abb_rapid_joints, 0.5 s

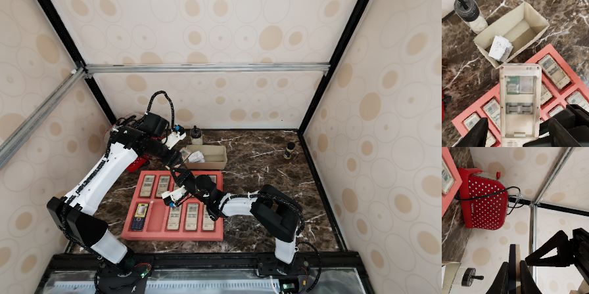R joints 58 105 54 52 6 -102, 302 129 220, 63 78 1, -16 12 98, 14. L joints -24 94 102 -70 7 13, 342 124 262, 37 -30 -88, -63 -77 0, 64. Camera -129 -55 885, 64 -1 -77, -1 -100 0
T_ROB_R: MoveAbsJ [57.5,105.3,53.7,52.2,6.1,-102.0], vmax, fine, tool0;
T_ROB_R: g_MoveTo 14.2;
T_ROB_L: MoveAbsJ [-24.3,94.4,101.9,-69.6,6.9,12.7], vmax, fine, tool0;
T_ROB_L: g_MoveTo 63.7;

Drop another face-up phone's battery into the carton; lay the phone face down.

T_ROB_R: MoveAbsJ [57.5,105.3,53.7,52.2,6.1,-101.9], vmax, fine, tool0;
T_ROB_R: g_MoveTo 0.0;
T_ROB_L: MoveAbsJ [-25.6,95.5,98.6,-66.8,5.3,12.0], vmax, fine, tool0;
T_ROB_L: g_MoveTo 64.1;
